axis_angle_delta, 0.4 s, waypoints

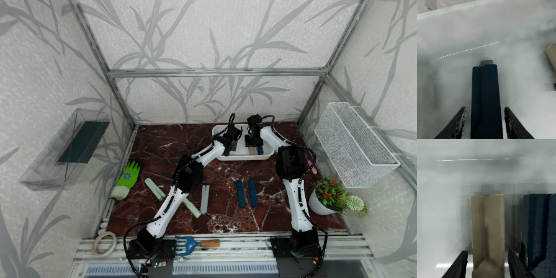R 547 -200 21, 32 1 -95, -1 -100 -1, 44. L 542 -59 48, 66 -15 -74, -24 -97 -2, 45. Camera -121 61 882, 64 0 -77, -1 -100 -1

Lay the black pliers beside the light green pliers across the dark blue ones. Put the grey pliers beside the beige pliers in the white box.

right position: -0.6 0.3 5.3; rotation: -0.64 0.67 -0.38 0.4; gripper: 5.4
left position: -0.1 0.8 5.4; rotation: -0.18 0.06 -0.98 1.4; gripper: 4.5
